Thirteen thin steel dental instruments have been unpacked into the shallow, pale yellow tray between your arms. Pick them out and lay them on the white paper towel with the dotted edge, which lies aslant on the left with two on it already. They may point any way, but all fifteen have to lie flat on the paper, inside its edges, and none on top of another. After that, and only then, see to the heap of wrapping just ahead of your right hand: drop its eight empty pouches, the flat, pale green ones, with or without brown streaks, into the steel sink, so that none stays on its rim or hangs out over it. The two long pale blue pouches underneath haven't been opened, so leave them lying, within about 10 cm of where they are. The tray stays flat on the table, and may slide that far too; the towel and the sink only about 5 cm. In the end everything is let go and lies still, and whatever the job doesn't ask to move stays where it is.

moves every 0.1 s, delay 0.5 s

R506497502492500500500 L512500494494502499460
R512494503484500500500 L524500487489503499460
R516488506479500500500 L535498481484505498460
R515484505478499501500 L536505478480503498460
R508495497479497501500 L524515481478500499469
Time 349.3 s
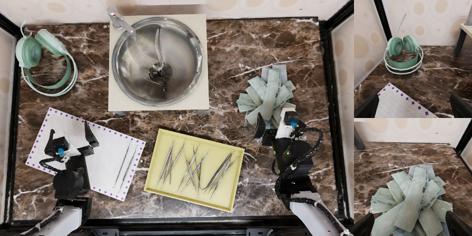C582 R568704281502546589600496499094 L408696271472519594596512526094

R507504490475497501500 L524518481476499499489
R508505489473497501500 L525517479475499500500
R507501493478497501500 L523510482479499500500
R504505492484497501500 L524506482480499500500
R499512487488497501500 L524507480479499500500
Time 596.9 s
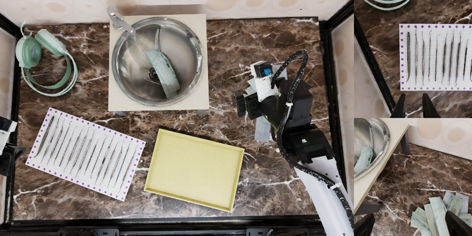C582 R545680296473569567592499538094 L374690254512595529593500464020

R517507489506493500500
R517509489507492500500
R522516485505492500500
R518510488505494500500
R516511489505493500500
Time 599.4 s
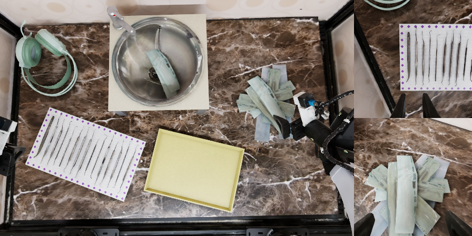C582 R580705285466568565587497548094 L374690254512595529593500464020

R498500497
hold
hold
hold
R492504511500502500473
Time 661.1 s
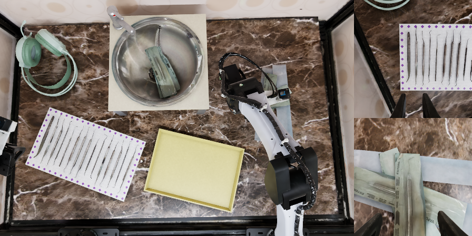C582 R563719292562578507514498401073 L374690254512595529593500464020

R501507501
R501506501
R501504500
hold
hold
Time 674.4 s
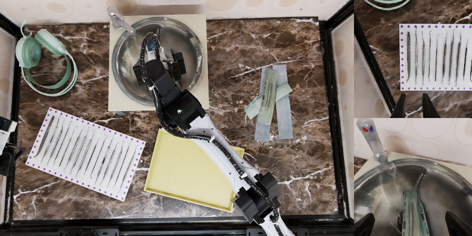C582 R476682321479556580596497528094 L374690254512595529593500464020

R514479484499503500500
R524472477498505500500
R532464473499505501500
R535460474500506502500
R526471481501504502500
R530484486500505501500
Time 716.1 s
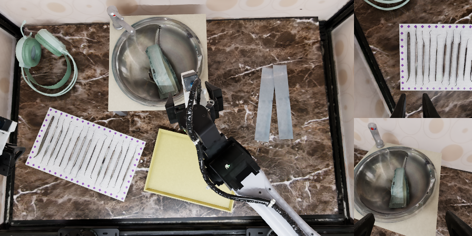C582 R501664289480557580596497527094 L374690254512595529593500464020

R505508485
R504510487
R505510487
R504509487
R504509488
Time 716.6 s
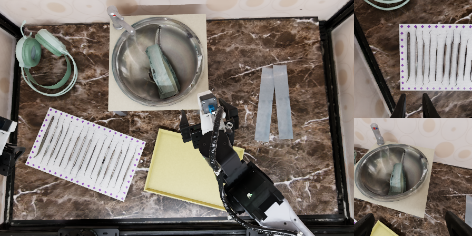C582 R508661279479555581596498527094 L374690254512595529593500464020

R503510488
R503511488
R503512489
R502513491
R500514493
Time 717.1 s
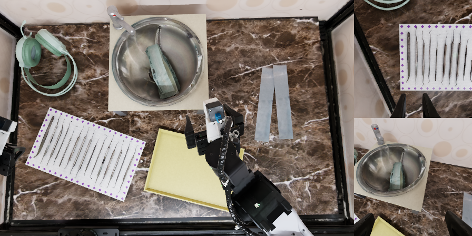C582 R510660275478554581596498527094 L374690254512595529593500464020

R499514494498499498500
R499515494497499498500
R499511496
R499504498
R499502499
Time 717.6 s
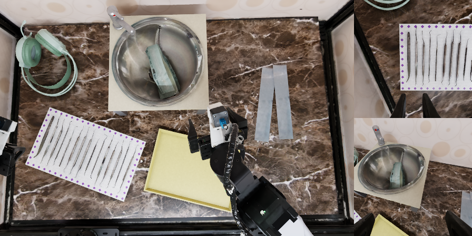C582 R511659273478553582596498527094 L374690254512595529593500464020

R499502499
hold
hold
hold
hold
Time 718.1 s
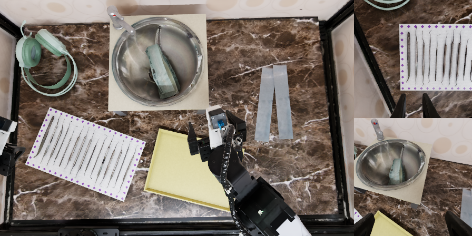C582 R511663272479555580596498527094 L374690254512595529593500464020

hold
hold
hold
hold
hold
hold
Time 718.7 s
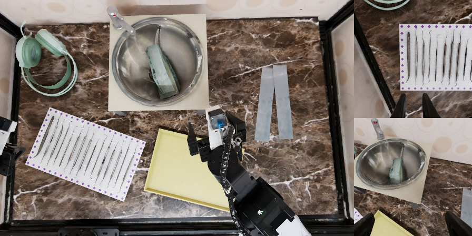C582 R511663272479556580596497527094 L374690254512595529593500464020

hold
hold
hold
hold
hold
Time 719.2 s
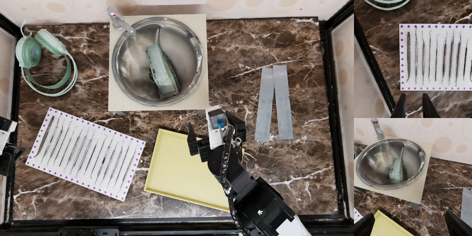C582 R511663272479556580596497527094 L374690254512595529593500464020

done
